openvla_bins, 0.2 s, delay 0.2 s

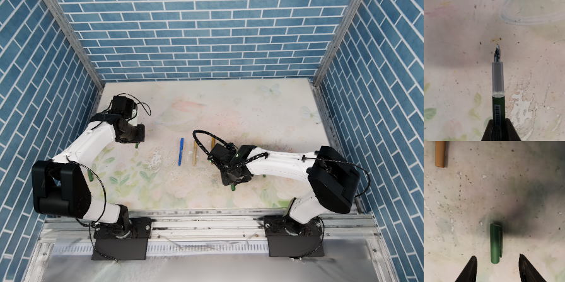R 83 141 896, -1 31 95, 99 -15 6, 40. L -297 -16 926, 2 15 99, 100 -1 -2, 10. Camera 898, -2 -53 -85

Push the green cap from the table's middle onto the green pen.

128 134 137 129 127 129 92 128 128 128 128 128 128 0
